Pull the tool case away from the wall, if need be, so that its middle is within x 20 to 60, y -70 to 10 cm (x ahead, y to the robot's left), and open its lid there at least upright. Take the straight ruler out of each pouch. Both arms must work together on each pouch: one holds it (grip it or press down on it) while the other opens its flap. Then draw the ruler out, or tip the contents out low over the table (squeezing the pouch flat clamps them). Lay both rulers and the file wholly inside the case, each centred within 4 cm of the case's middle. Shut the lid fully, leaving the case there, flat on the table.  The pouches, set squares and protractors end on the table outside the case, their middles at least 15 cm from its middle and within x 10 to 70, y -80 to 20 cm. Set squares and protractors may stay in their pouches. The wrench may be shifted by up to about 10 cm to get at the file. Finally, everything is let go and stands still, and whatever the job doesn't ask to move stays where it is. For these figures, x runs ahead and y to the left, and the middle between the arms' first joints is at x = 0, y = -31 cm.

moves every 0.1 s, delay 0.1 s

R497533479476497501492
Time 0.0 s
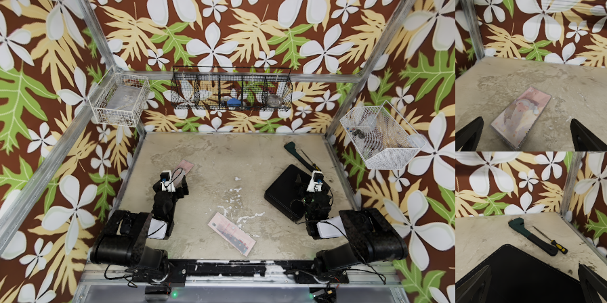C551 R594689365521512597598496480094 L440691365493517598600496507094

R494566458452495502492
R492551449449493504483
R490536447451492506487
R489522446452492508482
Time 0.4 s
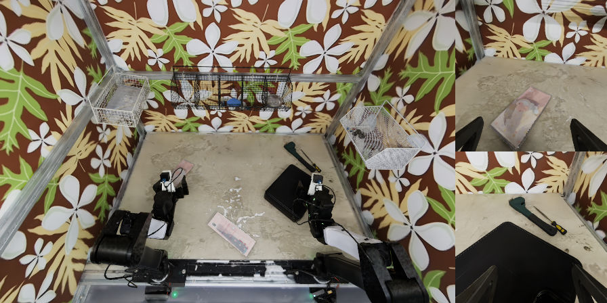C551 R593694358517535592598492484078 L440691365493517598600496507094

R489506444454492509488
R491500446457493509482
R492502448458494508487
R493505459466495507486
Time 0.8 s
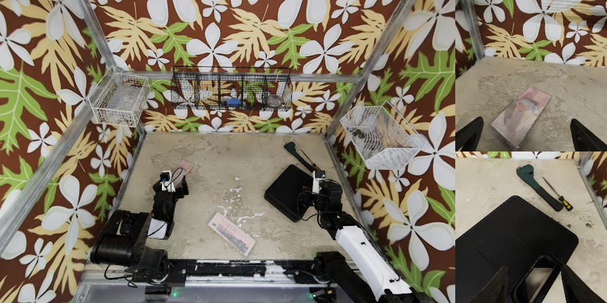C551 R591688349509563577600495493054 L440691365493517598600496507094

R495502470474497505492
R496503479483498504500
R497502486490498503500
R498502490494499502500
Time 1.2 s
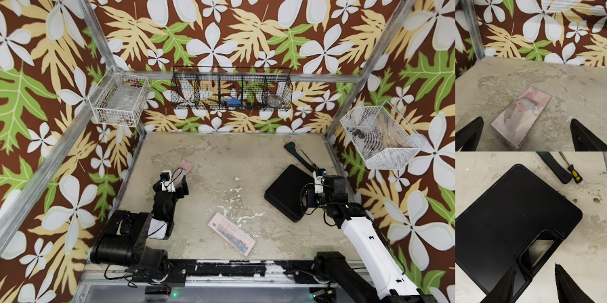C551 R590688342504579561600498496044 L440691365493517598600496507094

R498497495
R498495498
R498493500
R499494500
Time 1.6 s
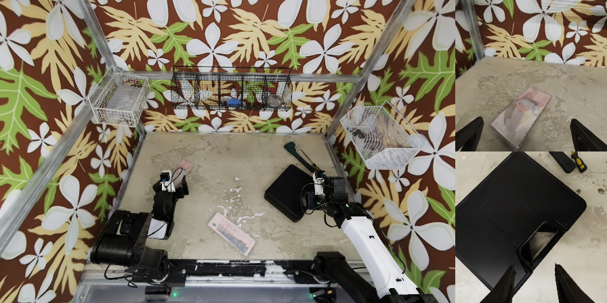C551 R590689340503582557600499496044 L440691365493517598600496507094

R499496500
hold
hold
R501498501
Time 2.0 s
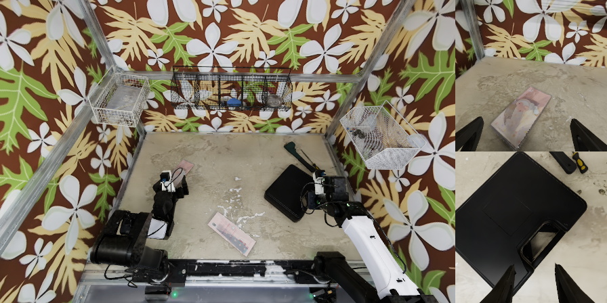C551 R589688340502582557600500497044 L440691365493517598600496507094

R501498501
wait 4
R501507498494509507500
R502514496487518514500
R506521496481525519500
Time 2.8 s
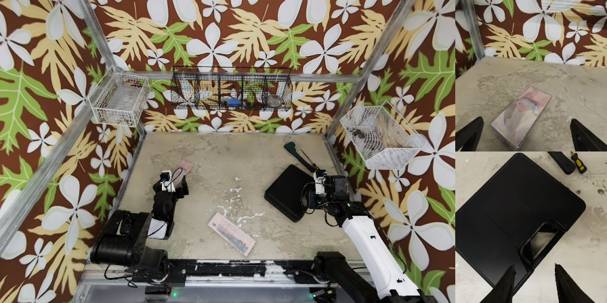C551 R590688340502582557600502494044 L440691365493517598600496507094

R507526496478528521500
R508528495476530522500
R507525495477530522500
R508523498478529520500
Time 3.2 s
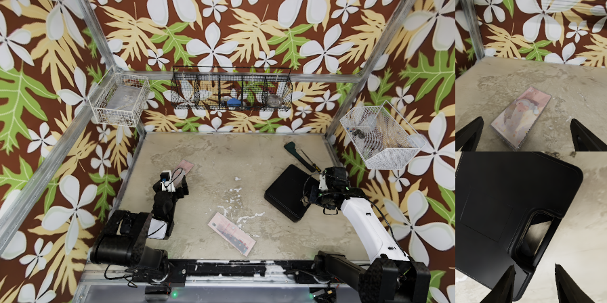C551 R594695342498594535591517462044 L440691365493517598600496507094

R508524500479528519500
R507523502483523515500
R506521505487518511500
R501522503492511507500
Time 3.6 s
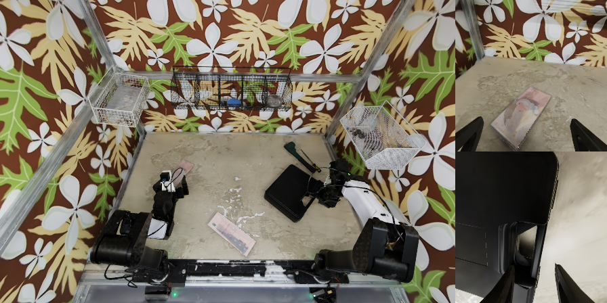C551 R598701344491597522577521440044 L440691365493517598600496507094

R499524501495507505500
R495527495495504503500
R493532490493503503500
R494528487492502503500
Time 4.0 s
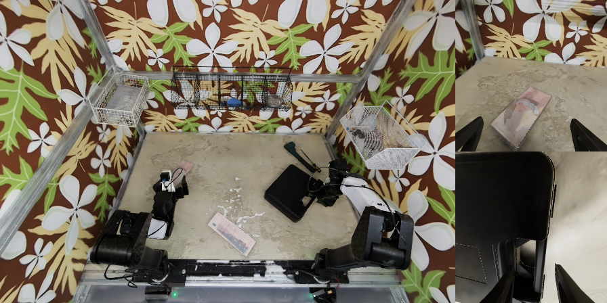C551 R599705346489597520572522435044 L440691365493517598600496507094

R495520489494502502500
R496513491495501501500
R496511491496501501500
R496511490495501501500 L517493498504507507500
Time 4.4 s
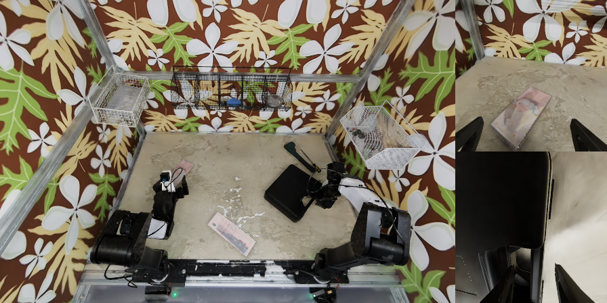C551 R598709346488598519572522434044 L440691365493517598600496507094

R496511490495501501500 L535487497508515513500
R496510491495501501460 L558490493509524518500
R497507493496501501460 L572494490509529521500
R498498491493509497478 L580496487509533523500
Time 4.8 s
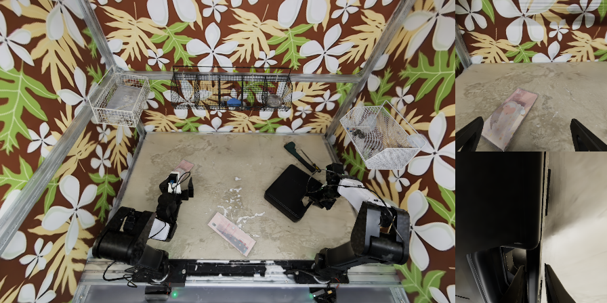C551 R598710344487598516571521432018 L451691363507515599600506492094

R498491485488518493486 L582495486510534523500
R494489484488524493486 L581494485511534522494
R493487482489528494486 L582493485512534522494
R493489479491531495490 L581496482512534521495
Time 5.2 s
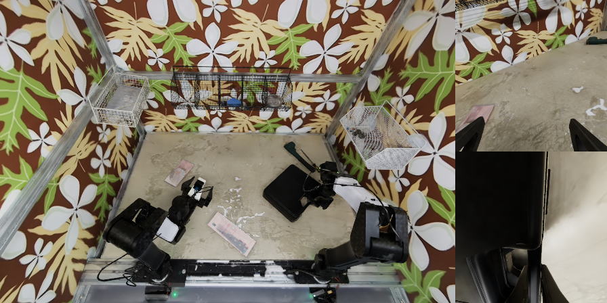C551 R595710343493599511565513425014 L477692358539514591587528458090

R493489477492532496490 L580502479511533522500
R493490475491533496490 L578511474509533523500
R492491474491533496490 L577516471508533523500
R492490471488530495490 L575520469508533523500
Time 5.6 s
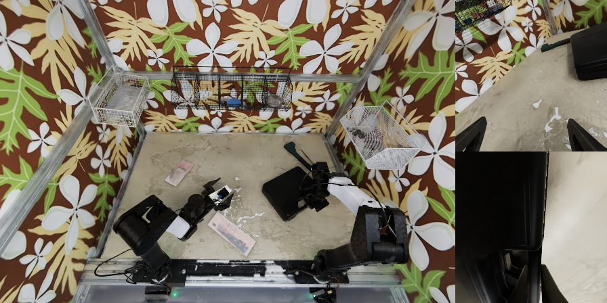C551 R590709339498600505546505411013 L503691352566515574561548436087

R493489468485527494490 L574522467508534523500
R495481472481521493490 L571519468508532520495
R497473478478517492490 L569514469508530518495
R499470496481512493490 L558508475507524513500
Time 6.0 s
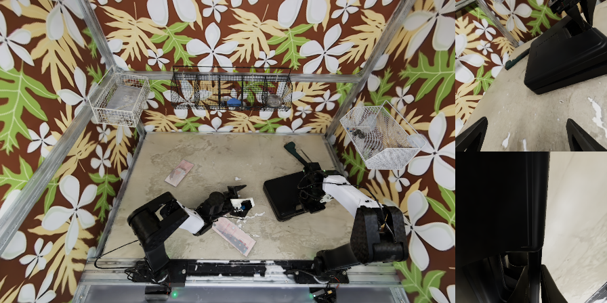C551 R586706333502600493528493404013 L527694343583524551527562426084

R500469509485509494490 L548504480506519509500
R502477507491507495490 L527506487503512506500
R503485502495505496490 L514508492502507505500
R505490498498504496490 L505508495500504504500
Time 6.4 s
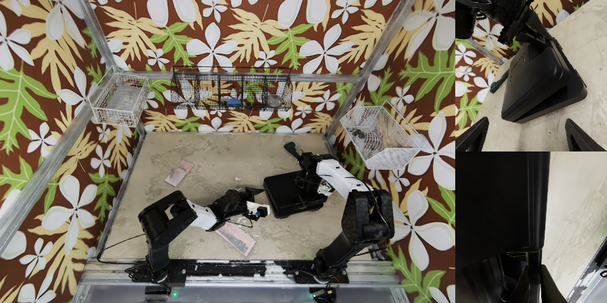C551 R585700336504598479522479405012 L540694338589527537510568427083

R505491497499503496490 L504505496500503502500
R505491497499503496490 L505503497500503501500
R505491498499503496490 L505501497501503501500
R505492498499503497490 L505501497
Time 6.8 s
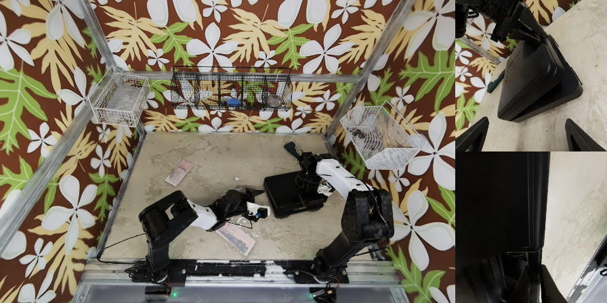C551 R585700336504597478520478405012 L541695338588529536507568427083

R505493500500501497490 L503500498
R505495501
R504497503502498498490
R504498504502498498490
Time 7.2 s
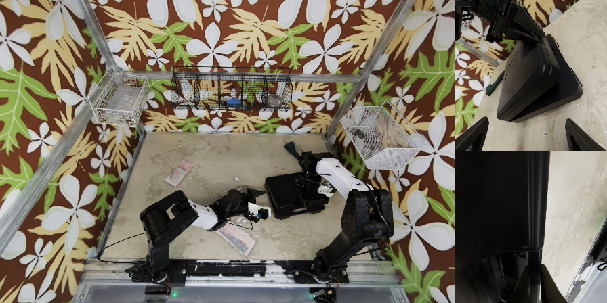C551 R585699335504597475517475405012 L542695337589530534505568427083

R504498504502498498490
R503498504502498498490
R503498504503498498490
R503499505503498499490
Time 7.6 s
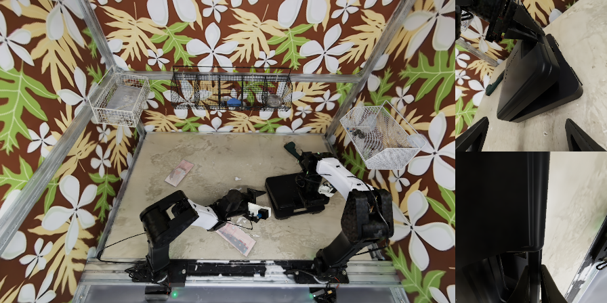C551 R585698334505597475517474405012 L542695337589530534505568427083

R503499505503498499490
R503499505503499499490 L510504503500499500500
R501499504 L520507506501497501500
R501499504 L528510508
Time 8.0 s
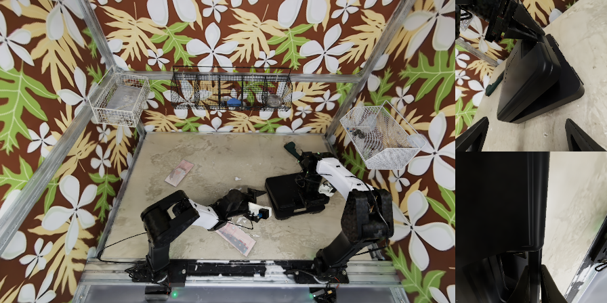C551 R585698335506597475518474405012 L543696338589530534505569427083

R501499504 L529510509
R501499504 L527509512
R500500503 L526509513
R499500503 L525508512500498500500
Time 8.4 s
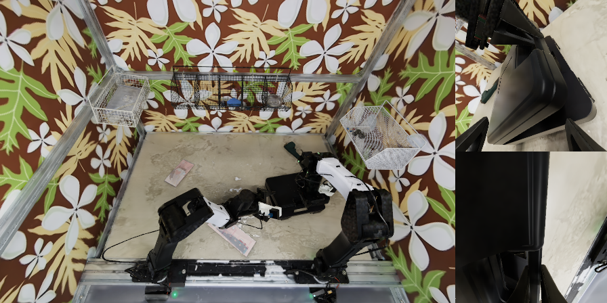C551 R586698335506597475519475405012 L554699340589530534504570428083

R499500503 L523507511
R499500503502501500524 L514506507
R500500502501501500524 L505504503
R498500500500501501519 L500503501
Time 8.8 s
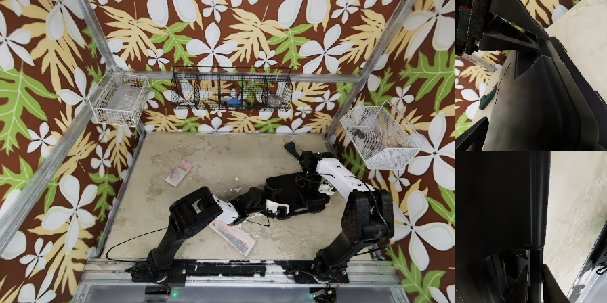C551 R587697337509598480519479404025 L561701343589529535504570429083

R493507489493501504500
R492512483489501505500
R492511483489501505500
R493499482488500505500 L500498501
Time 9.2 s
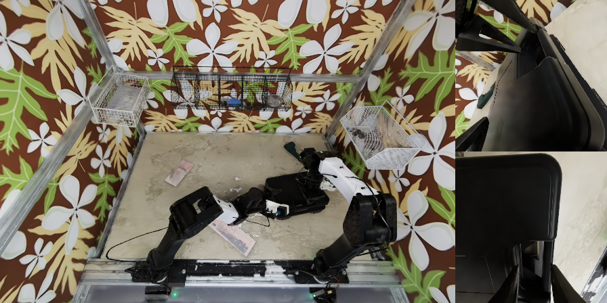C551 R587696340510598486518484403035 L561702343589531535504570429083

R494485483489500504500
R498476478494500502500 L500498501
R501474472 L500498501
R503478467500499502500 L499486504491498493492
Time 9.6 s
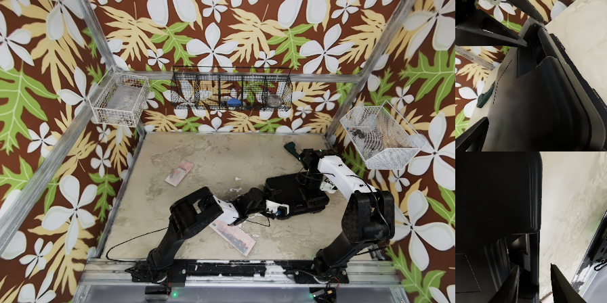C551 R586694335508597477518476405035 L561702343588531535504570428083

R503481467 L498475507482496488492
R502489477 L497463512478495484486
R501495487 L497450516478495481490
R500498493 L496439525480495480490
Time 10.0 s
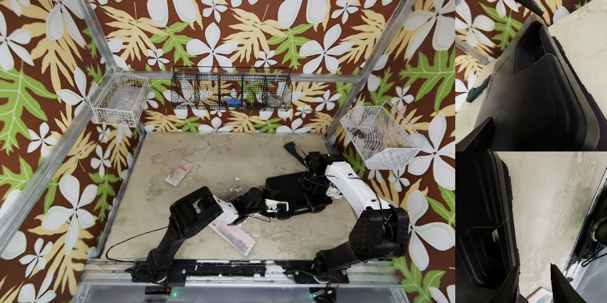C551 R587689327508597479517478404035 L561700344589530534513555418068

R500498495 L495442530479495481495
R500498495 L495444535481495481495
R500498495 L494447538481495482500
R489501497500489503500 L493452540482496484500
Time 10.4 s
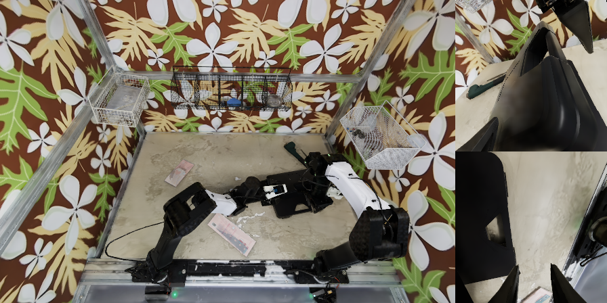C551 R587689327507597478518477404035 L560690352591523533524536410062

R478504500502479504500 L492457541482496485500
R466508500503470505500 L491466542481496487500
R458510502504464506500 L492476542480497488500
R455511503504463507507 L493488541479498490500
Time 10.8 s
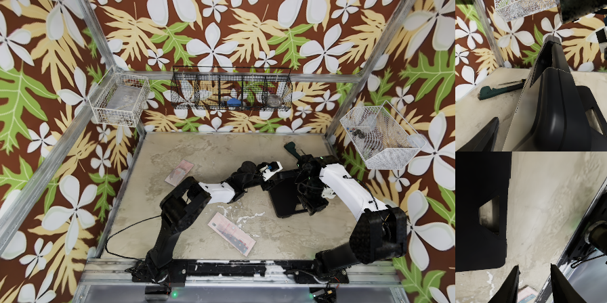C551 R579691324509597478543476413035 L558676367592514537536513407061

R455511504505463507507 L492498542478499491500
R454512504505462507506 L491507543477498492500
R454514504504462507500 L491514545476498493500
R453514505503462507500 L490521545476497493504
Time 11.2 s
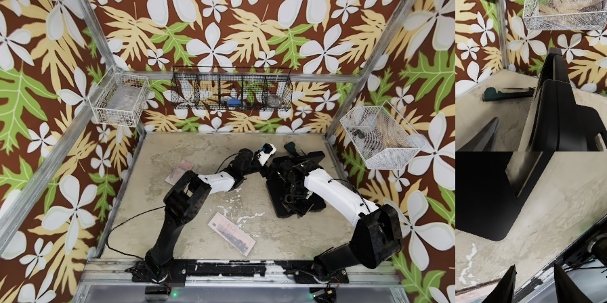C551 R567693323511598484572481433042 L557674380592510539539494408061

R453516505502462506500 L490526544475497493500
R451515504503461506500 L490532541475497493507
R450514505503461507500 L491534540476498493500
R448512506504461508507 L491537536477498493505
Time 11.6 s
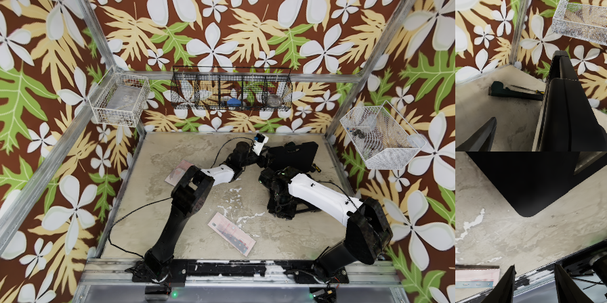C551 R554698321513598487593483467043 L555680395590509542543471414068

R447511508504461509507 L491540534478498493500
R445510508504460510506 L491539528481499495500
R444511507504460510500 L493536523485500496500
R444511506503460509500 L487511510491501497500
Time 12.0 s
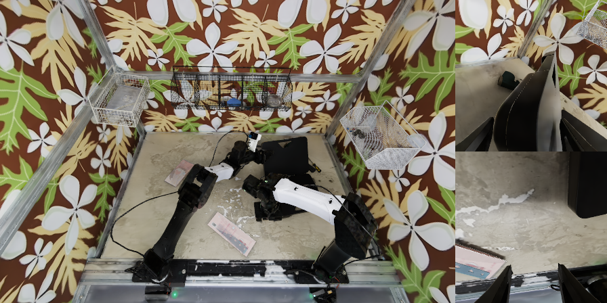C551 R539702319512599492599489511051 L553694407589512544543449426071

R443511504503459509500 L483485498497503498500
R443511504503459509505 L472468486501503498500
R444511503503459510505 L462455480503503497500
R444511503502461510500 L454446477503502495500
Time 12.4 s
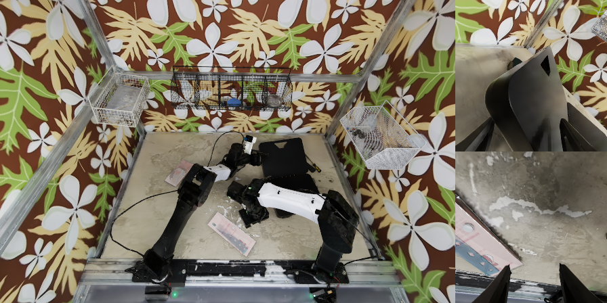C551 R525706318509599496587494550056 L546698404589518543544442432071

R444511502502463509500 L452444477502502493500
R450510502502470508500 L448459464495501493500
R456508501502476507500 L446475452489502494500
R469505501502485506500 L444486442484502495500
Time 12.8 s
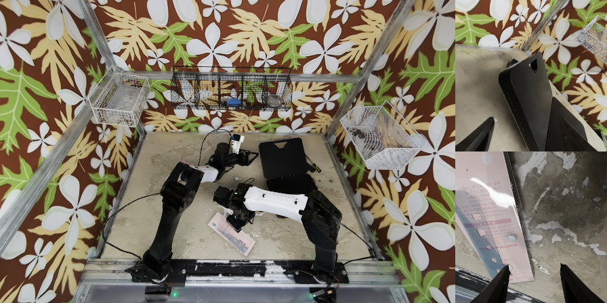C551 R514709317507600498567497574056 L529689394589517543543435438071

R477502503502491506500 L444488441484502495500
R483501503501496505500 L445487442483501495495
R484501503501497505500 L445488442483501495495
R485501503501498505500 L449491443481501495494
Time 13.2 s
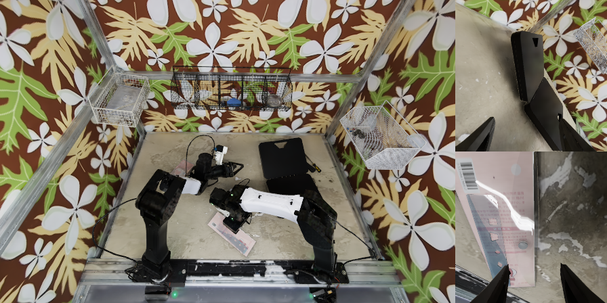C551 R512710317506600499562497578056 L513689378588522542542423452068

R485501503501499505500 L451497442479502495500
R487501503501499504500 L455506437473503496500
R490501501 L457513432468503496500
R494501500 L456515421463502495492
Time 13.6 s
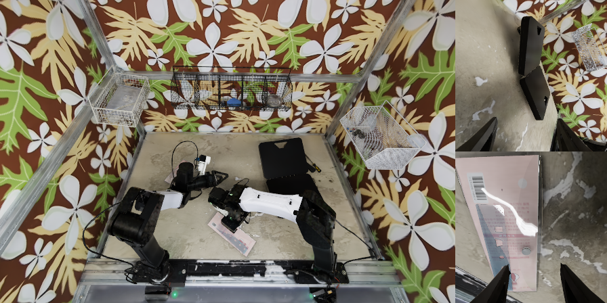C551 R509710318502600500562499579056 L496688361588526540539413471064

R498501499 L471512440471503495492
L486510460480504496500
L498508479488505498500
L500508485492504499500
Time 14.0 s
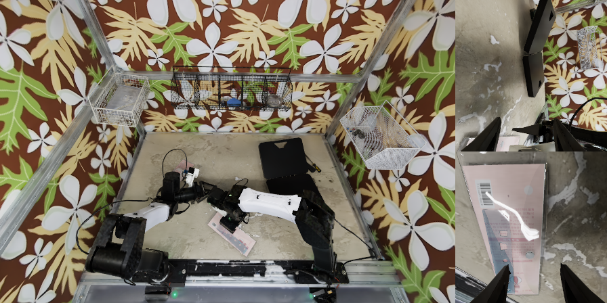C551 R508710318501600500561499579056 L487689347589531534536407492057

L500506487495504499500
L500504489496503499500
L499503491497503499500
L499502494
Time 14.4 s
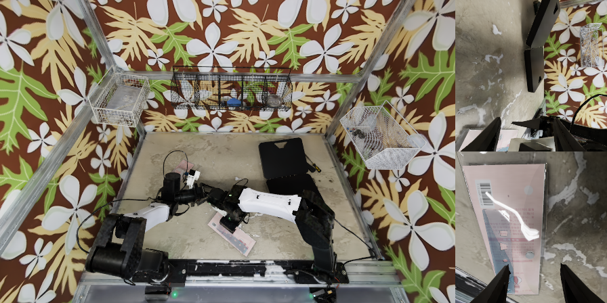C551 R508710318501600500561499579056 L487691345590532530535406497057

L499499497
hold
hold
L499498501
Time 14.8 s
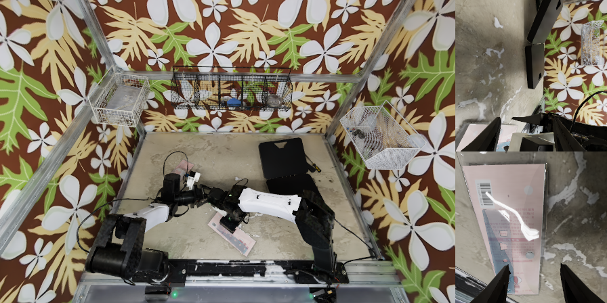C551 R508710318501600500561499579056 L487691343590532528534406498057

L499499501
L500499501
hold
hold
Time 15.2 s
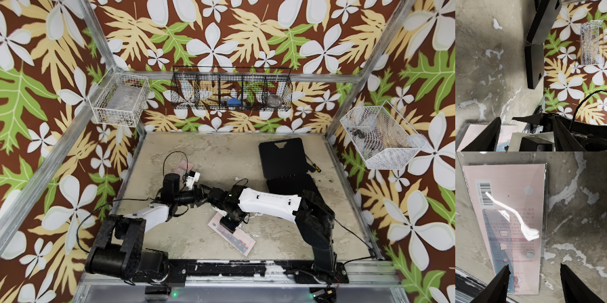C551 R508710318501600500561499579056 L487691344590532529534406497057

R502502498 L489501487498503501500
R503504497501500501500 L478501473495506501500
R504509497 L468495475493502499500
R502513497 L467489481491498497500
R498511500 L476491478485494495500
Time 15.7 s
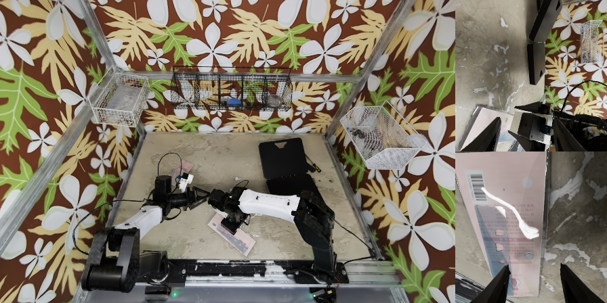C551 R510713317503600499561499579056 L477690339589533530535406500057

R496512501502500503500 L485493472481492494500
R499514500501500501500 L495498464483494494493
R502516498 L500505461484494494493
R502513499 L502507472486496495500
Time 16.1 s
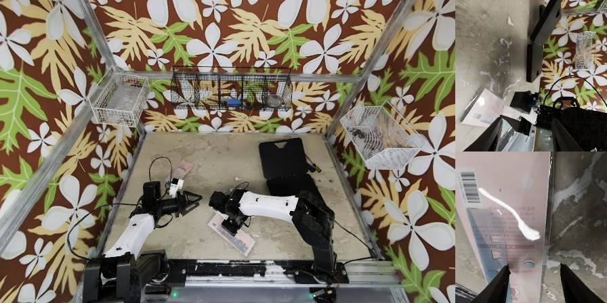C551 R509716317501600500561499579056 L473687332588533534532406509052

R502511498 L502505485489498496500
R503511498 L501503496491499497500
R503511498 L501503498493499497500
R503511498 L501501499494499497500
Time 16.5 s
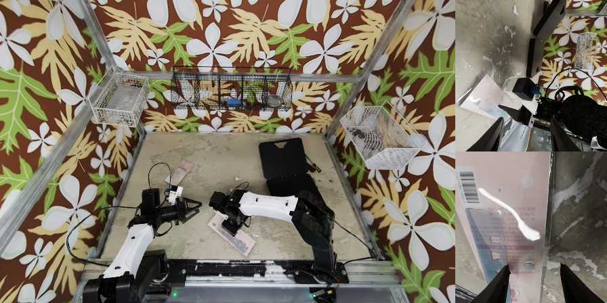C551 R509716317501600500561499579056 L473688327588533534529406515051

R503511498 L501501499495499498500
R503511498499500498460 L500501499496500498500
R503511498499500498460
R505511501501500497462
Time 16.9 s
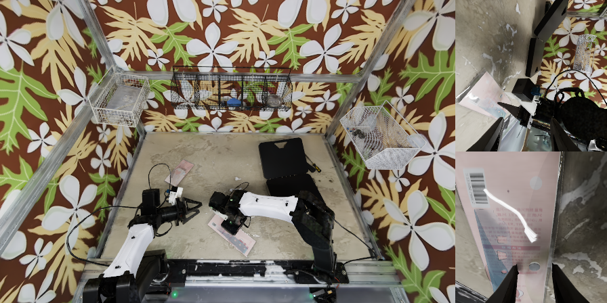C551 R508716316499600499561502579033 L474688327588533533528406519051

R506511500501500497472
R506510500501500497472
R507511500500500497472
R511498495498501495490
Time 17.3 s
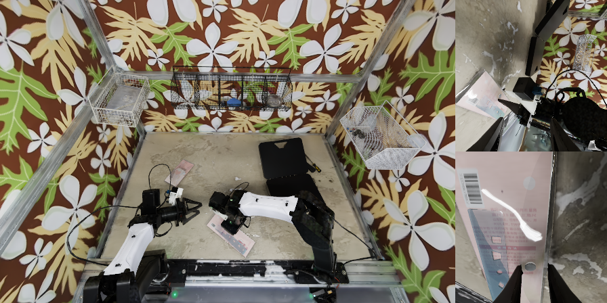C551 R508716316499600499561502579029 L474688327589533533527406521051

R515485491495501493490
R506473497492504498490
R498462503489508501490
R484457516488514508490
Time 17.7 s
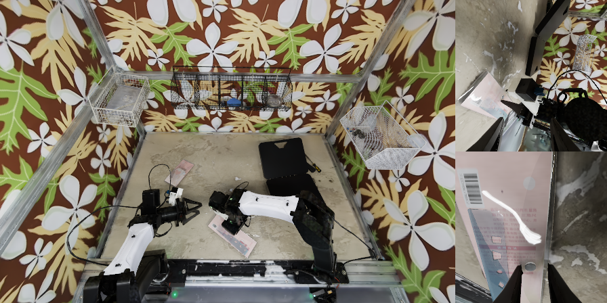C551 R509713316502600496561502579029 L474688327589533533527406521051

R478459526486518511490
R477464531484520511490
R476467531484519512490
R477471529487516511490
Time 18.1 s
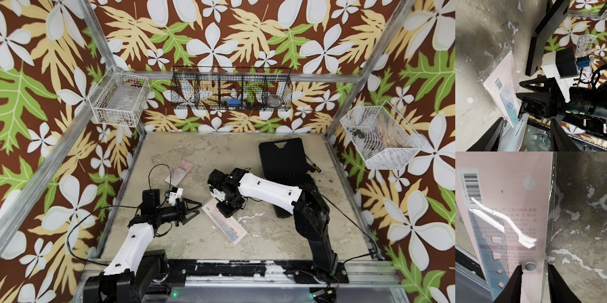C551 R501701328488598488573517566029 L474688327589533533527406521051

R479473526491513511490
R487480513493508507490
R494487502494504504490
R499491495495502502490
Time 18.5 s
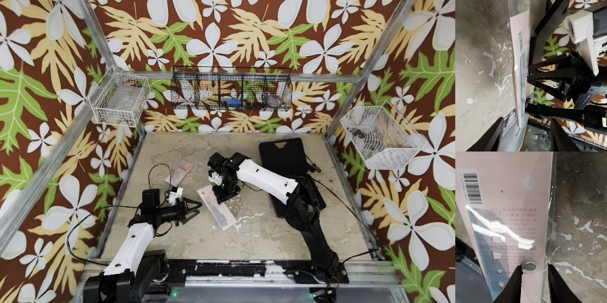C551 R495696337477596484578528555029 L473688327589533533527406520051

R499492496496501502490
R498492497498501502490
R498492498498501502490
R498493499
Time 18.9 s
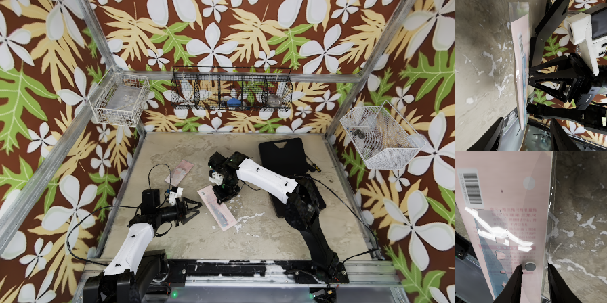C551 R495695336477595481579530554029 L473688327589533533527406520051

R498495500
R499497500
hold
hold
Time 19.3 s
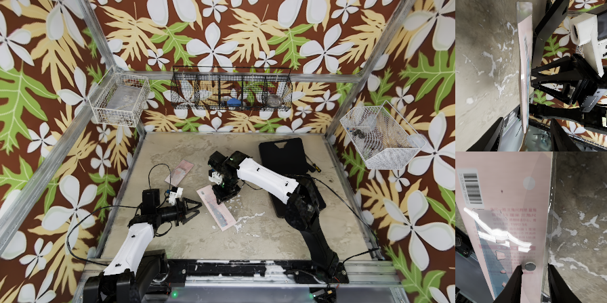C551 R494694336475595481578531554029 L473688327589533533527406520051

hold
hold
L509501511503497500500
L517503521505495500500
L523508521504495500500
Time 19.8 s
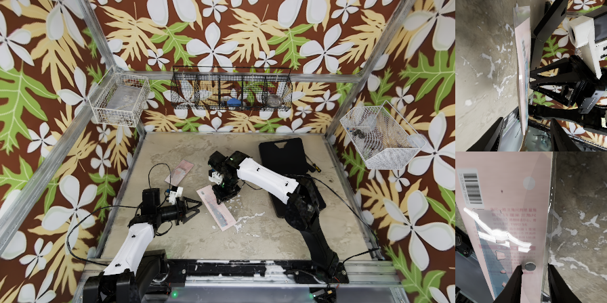C551 R494694336475595481578531554029 L475688328589532533527406519051

L522510520502494500500
L521511514500495500500
L521513507499498500500
L513510504
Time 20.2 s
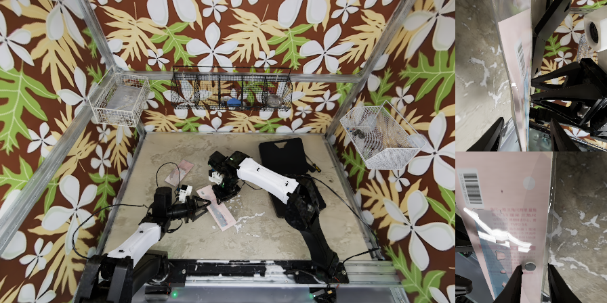C551 R494694336475595481578531554029 L483692331589532531527406519051

L505506504499496500500
L501502504501496500500
L501503502500497501500
L500504500
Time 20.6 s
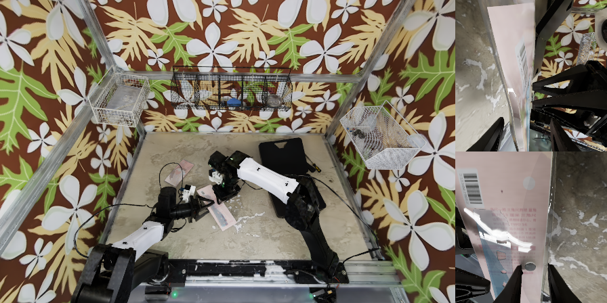C551 R494694336475595481579531553029 L485693332589532532527406519051

L500505500
L500504499
L500503499
L500501500501499500460
